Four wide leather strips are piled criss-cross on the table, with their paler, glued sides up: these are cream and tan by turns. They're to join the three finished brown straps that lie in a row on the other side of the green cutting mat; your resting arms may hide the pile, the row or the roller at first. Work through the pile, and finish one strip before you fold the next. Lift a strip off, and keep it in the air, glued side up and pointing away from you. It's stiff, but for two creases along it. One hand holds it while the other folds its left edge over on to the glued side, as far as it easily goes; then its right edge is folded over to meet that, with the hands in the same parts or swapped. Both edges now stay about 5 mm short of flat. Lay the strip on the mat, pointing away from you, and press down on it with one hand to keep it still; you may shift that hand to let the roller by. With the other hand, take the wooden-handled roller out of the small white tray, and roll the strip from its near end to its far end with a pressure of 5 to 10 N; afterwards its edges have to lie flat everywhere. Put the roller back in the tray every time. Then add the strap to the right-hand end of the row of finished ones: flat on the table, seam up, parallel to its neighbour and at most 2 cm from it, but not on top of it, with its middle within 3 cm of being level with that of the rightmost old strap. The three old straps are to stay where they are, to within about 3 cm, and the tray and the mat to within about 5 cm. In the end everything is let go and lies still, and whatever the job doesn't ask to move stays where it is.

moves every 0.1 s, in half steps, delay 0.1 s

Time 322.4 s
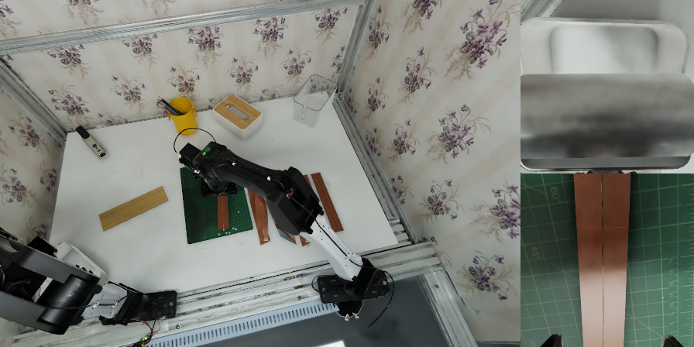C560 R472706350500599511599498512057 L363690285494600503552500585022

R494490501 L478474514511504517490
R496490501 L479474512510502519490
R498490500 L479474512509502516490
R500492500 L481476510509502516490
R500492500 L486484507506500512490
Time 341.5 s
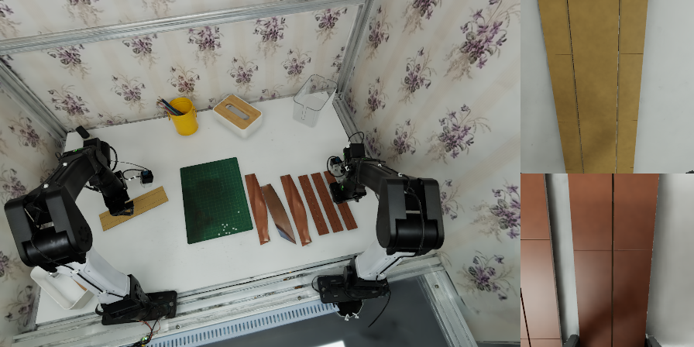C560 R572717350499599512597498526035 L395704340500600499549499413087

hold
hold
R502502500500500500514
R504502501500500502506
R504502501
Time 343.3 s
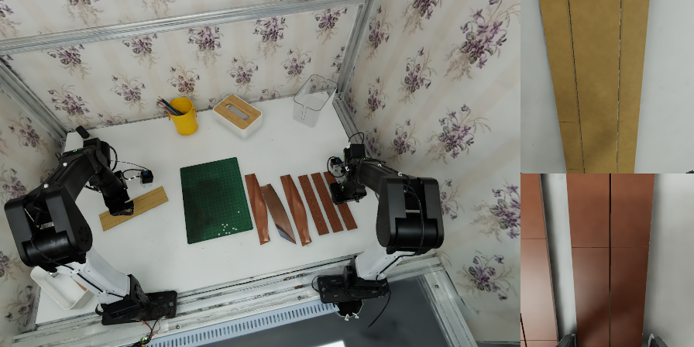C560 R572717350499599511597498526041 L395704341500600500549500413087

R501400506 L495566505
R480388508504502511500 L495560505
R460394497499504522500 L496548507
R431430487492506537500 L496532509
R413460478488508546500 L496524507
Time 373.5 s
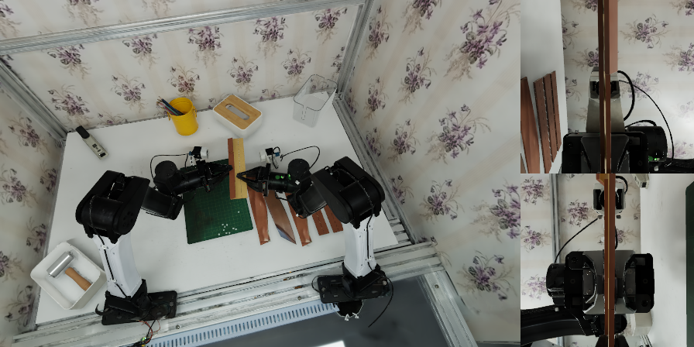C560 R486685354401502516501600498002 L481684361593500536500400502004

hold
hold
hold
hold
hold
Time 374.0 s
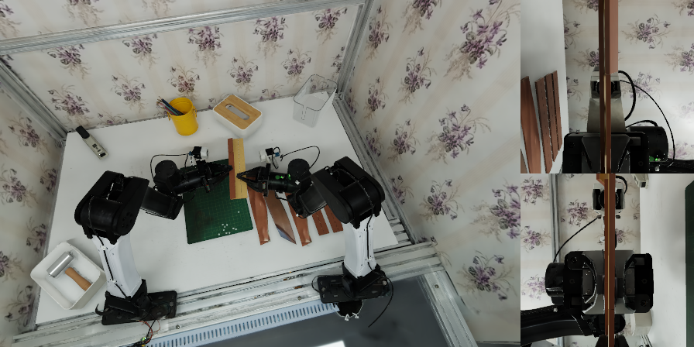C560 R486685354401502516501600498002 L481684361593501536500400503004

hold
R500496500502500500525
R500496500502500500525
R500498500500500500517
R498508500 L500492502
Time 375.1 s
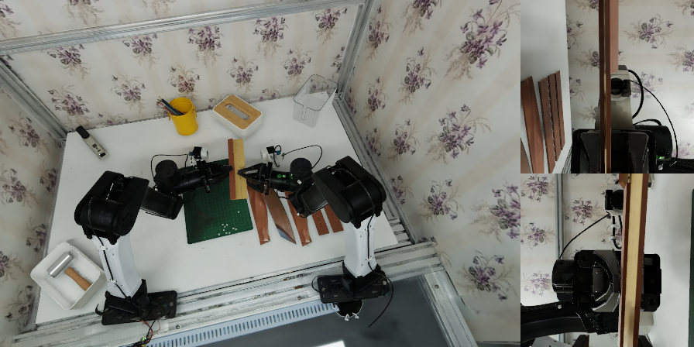C560 R489683355401500516500600500025 L481684361593502536501400503005

R548518494 L500498500
R537520490 L500498500
R523532487
R517546487
R509560488495498497500
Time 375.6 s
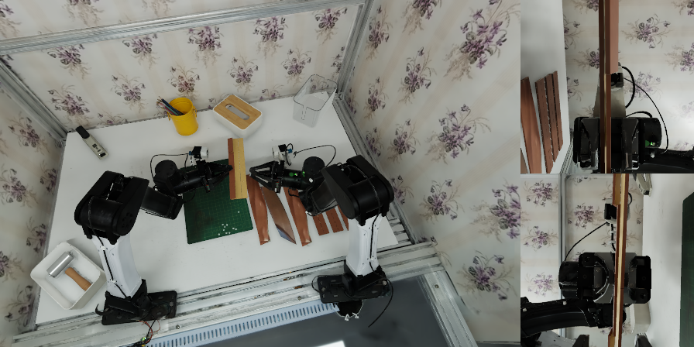C560 R496684356401499516499600503025 L481684361593501536501400502005

R505568489491498496500
R496556491493500496500
R488542491495500497500
R481526492
R476518490
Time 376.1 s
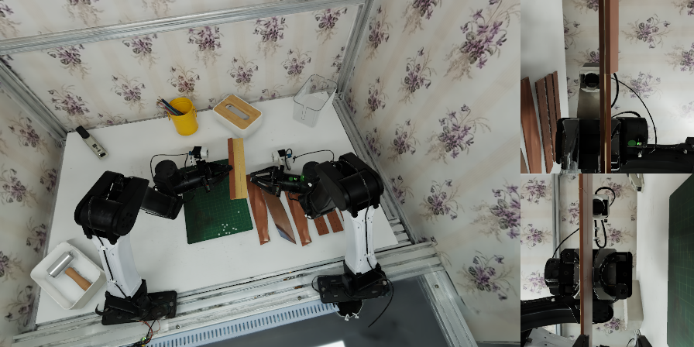C560 R495690355401500515500600501025 L481684361593501536501400502005

R479514495
R484512500495504497500
R491512504495504497500
R495512505495504497500
R497512503495504497500
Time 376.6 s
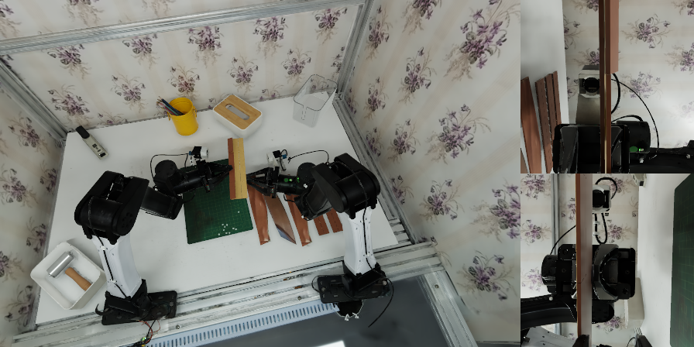C560 R492689354401500514500600501025 L481684361593501536501400502005

R498512502495504497500
R498512502495504497500
R498510500
R500508500
R500506500
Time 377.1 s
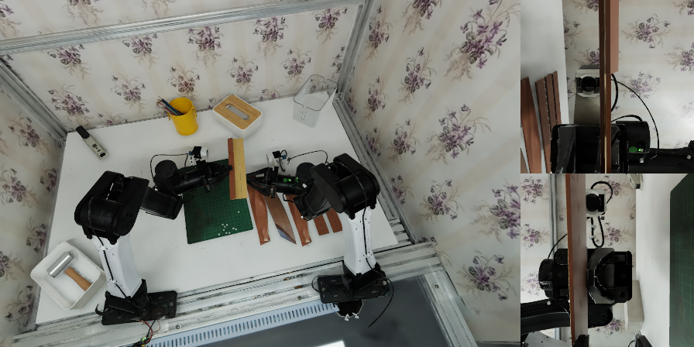C560 R492690355401501515501600499025 L481684361593501536501400502005

R500504498
R500504498
R501502496
R501502496
hold
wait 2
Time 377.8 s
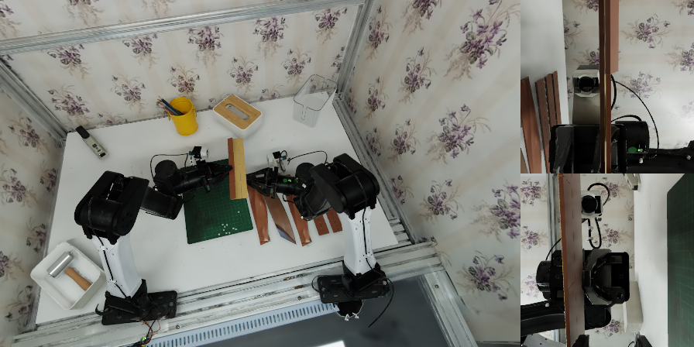C560 R492691354401501516501600498025 L481684361593501536501400502005

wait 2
R500492500
R500484500
R500478500
R500476500
R498482500
R498484500
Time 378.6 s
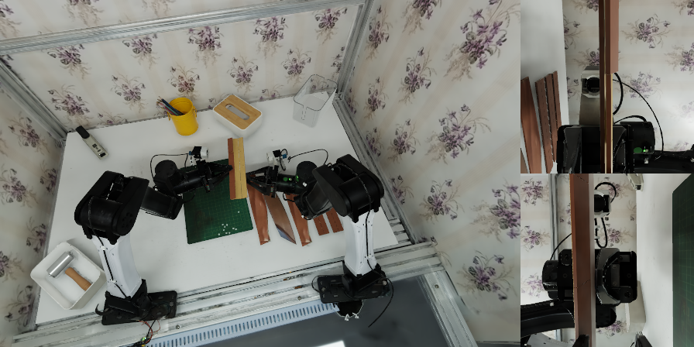C560 R492688354401502516501600498025 L481684361593501536501400502005

R496486499
R494486501
R496490501
R496490501
R496490501
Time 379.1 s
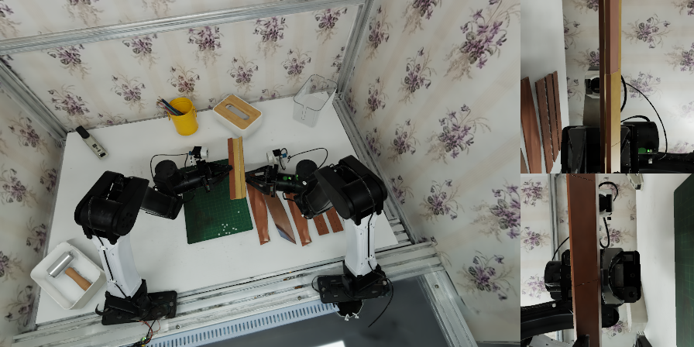C560 R492687354401502516502600497025 L481684361593501536501400502005

R496490501
R496490501
R498490502
R498490502
R498492502
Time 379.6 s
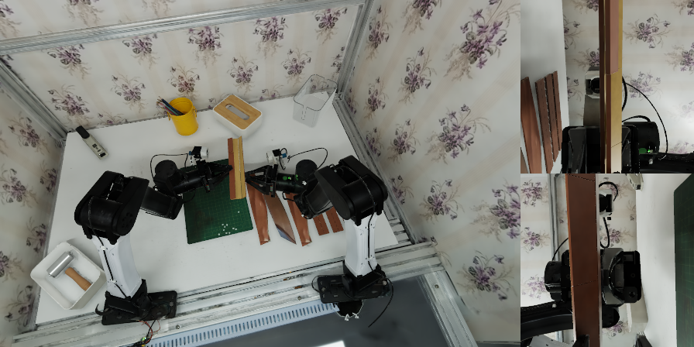C560 R491687354401502516502600497025 L481684361593501536501400502005

R498492502
R498494502
R498494502
R500496502
R500496502
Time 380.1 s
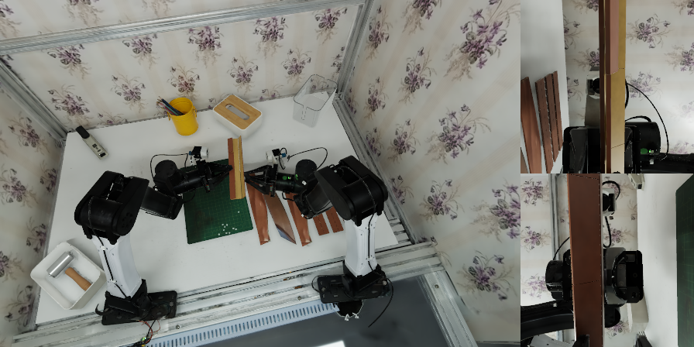C560 R491686354401502516502600498025 L481684361593501536501400502005

hold
hold
hold
hold
hold
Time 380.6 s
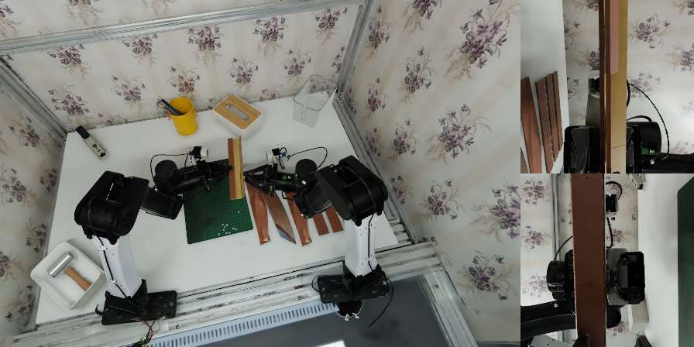C560 R491686354401502516501600498025 L481684361593501536501400502005

R494496499
R486492497
R482492498
R480496498
R484506500494500499500
R485514501491502496500
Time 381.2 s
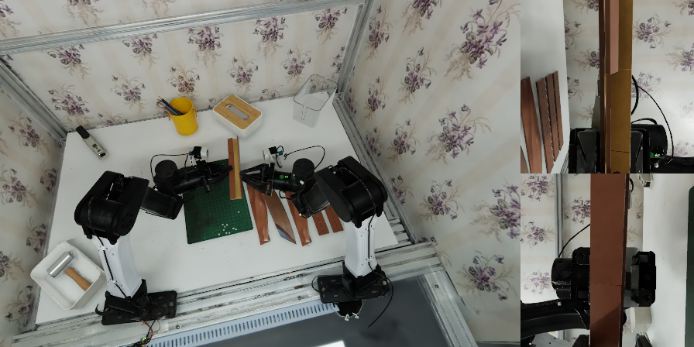C560 R488683353401500514500600501025 L481684361593502536501400502005

R487522503487504493500
R489530504483504492500
R491534504482504490500
R492536506482504490500
R495538505480504489500
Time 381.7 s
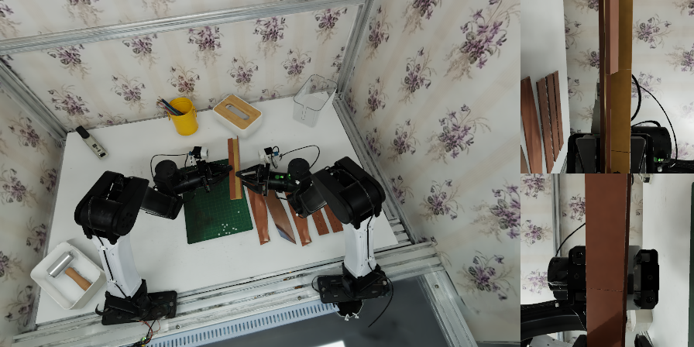C560 R485684353401501513501600499025 L481684361593502536501400502005

R497542503478504487500
R498544502478504487500
R500546502478504487500
R502546502478504487500
R502546500480504487500
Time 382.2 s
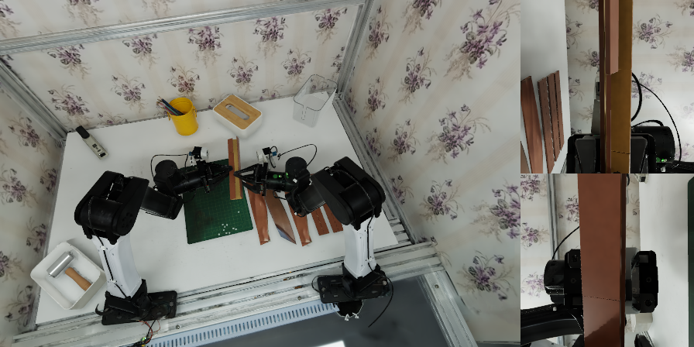C560 R484684353401503513502600497025 L481685361593502536501400503005

R504546501480506489500
R504544501482506490500
R504532501487504493500
R506522501493504496500
R510512502498504500500
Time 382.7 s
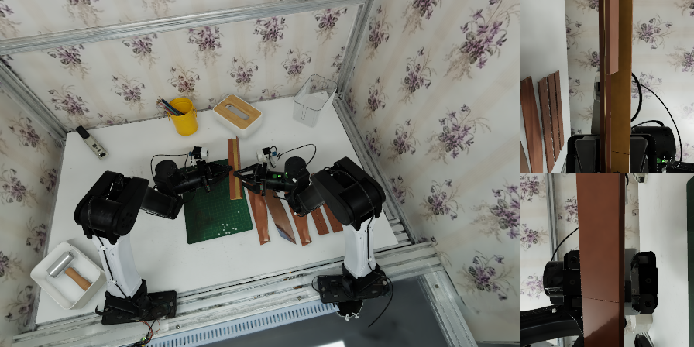C560 R484684353401503514503600497025 L481685361593502536501400503005

R512504503502504502500
R514502503503504503500
R516504502
R514508501 L500506500
R514510501 L500506500
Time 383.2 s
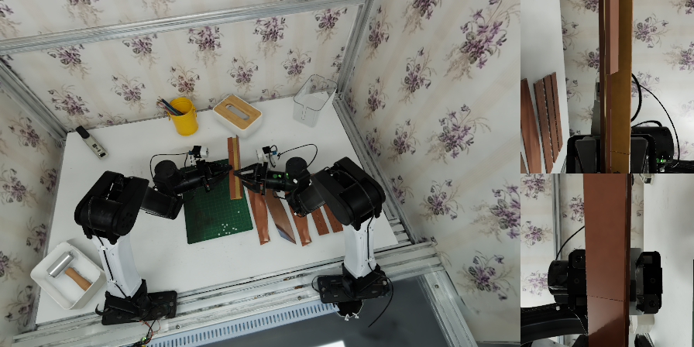C560 R484683353401501514501600500025 L481683361593501536500400501005

R514510501 L500506500
R512510501 L500506500
R512510501 L500506500
R512510501 L502506500
R510508502 L500506500
R506506501 L500504500
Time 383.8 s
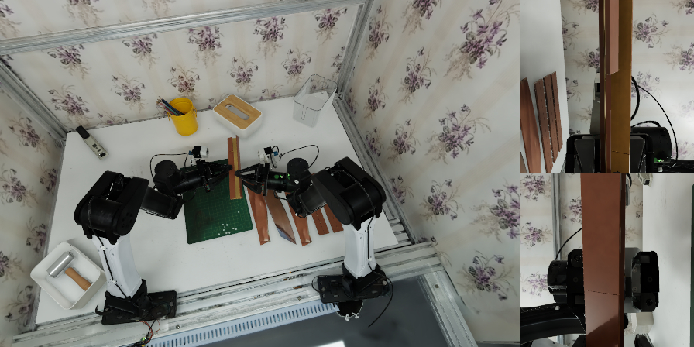C560 R485683353401501515501600499025 L481684361593501536501400501005

R502504500
R500504500
R500504500
hold
R500504500
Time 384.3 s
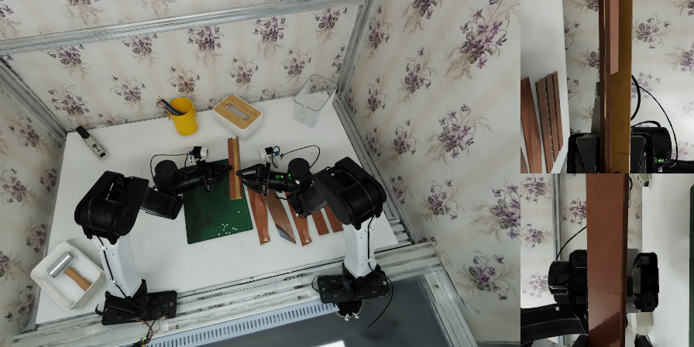C560 R486684354401501515501600499025 L481684361593501536501400502005

R500504500
R500504500
R500504500
R500504500
R500504500
R500504500
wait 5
R500496500
R504490501
R516488502
R528486502
R536488502
R539490499
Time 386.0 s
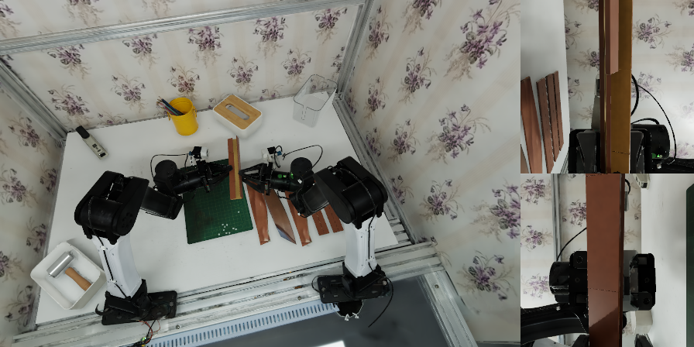C560 R489684355401502516501600498025 L481684361593502536501400502005

R530502496
R518510492503496503500
R506520491505496503500
R500534492
R495534493
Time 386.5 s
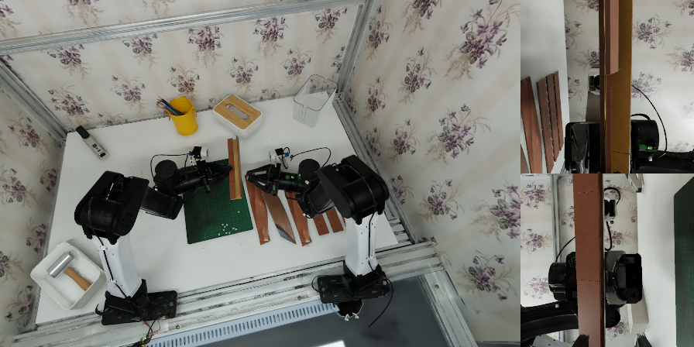C560 R494689355401502517502600496025 L481684361593502536501400502005

R493524494
R489506495505498503500
R488494497507498504500
R486482497507498504500
R482476496506498501500
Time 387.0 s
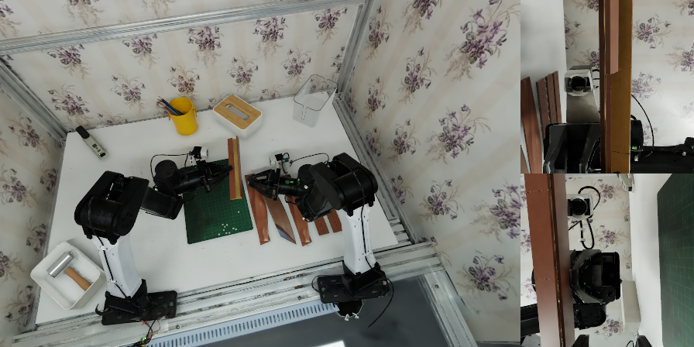C560 R494693355401502516501600497025 L481684361593502536501400502005

R484478496
R488480499
R491478504506500501500
R491476504507500504500
R491476504507500504500
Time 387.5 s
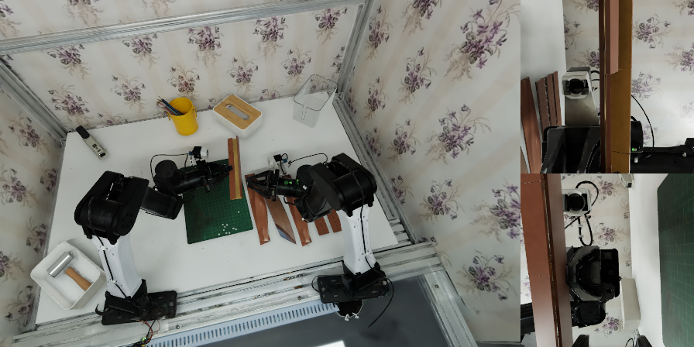C560 R493694354401502515502600496025 L481684361593501536501400502005

R491476504507500504500
R491476504506500501500
R493482503
R498490502
hold
R500508500
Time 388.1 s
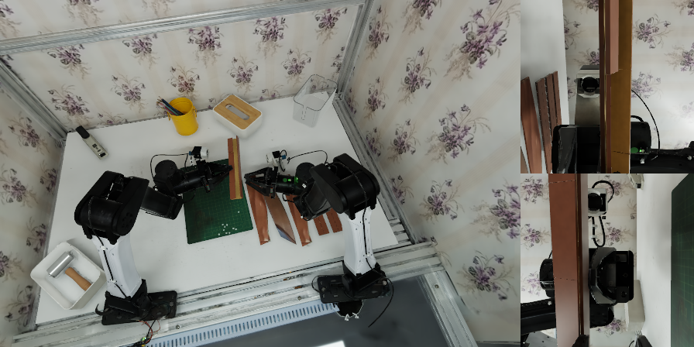C560 R492690354401501515500600499025 L481684361593501536501400502005

R500508500
R500506500
hold
hold
hold
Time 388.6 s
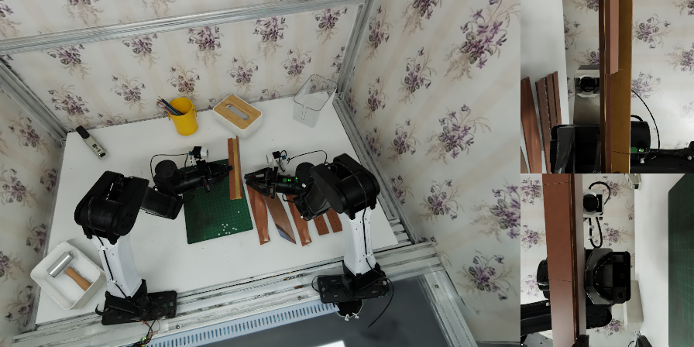C560 R492691354401501515501600499025 L481684361593501536501400502005

hold
R500494498
R500486498
R500478500
R498470498
R498472498
R498478498
R496486499
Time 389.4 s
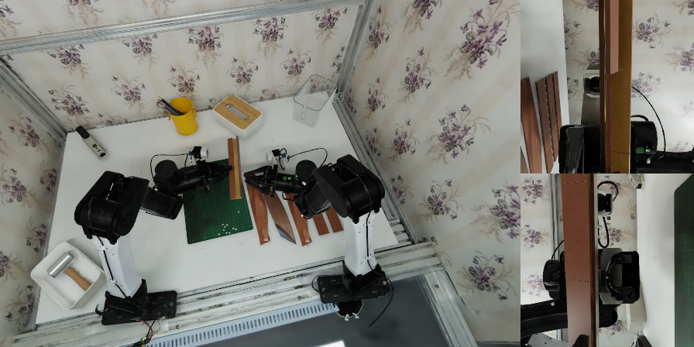C560 R491687354401501515501600498025 L481684361593501536501400502005

R496488499
R498488500
R498488500
R500486502
R500486502
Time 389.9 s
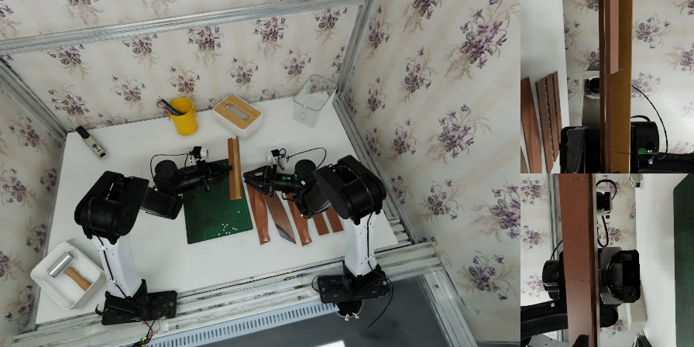C560 R491687354401502515502600497025 L481684361593501536501400502005

R500486500
R500488500
R500492500
hold
hold
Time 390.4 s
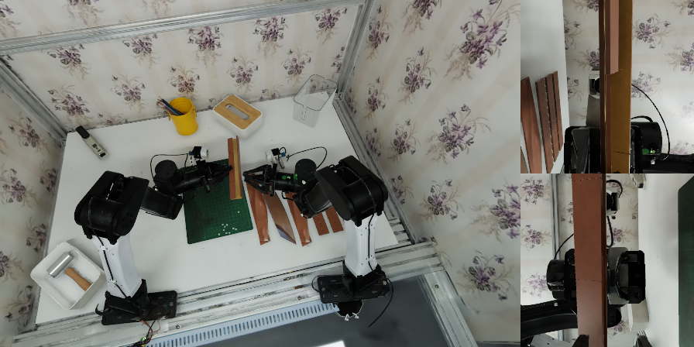C560 R491686354401502515501600498025 L481684361593501536501400502005

hold
R494498501
R488498499
R484498498
R484500500
R485504501496502499500
R485506503
R484512500493500496500
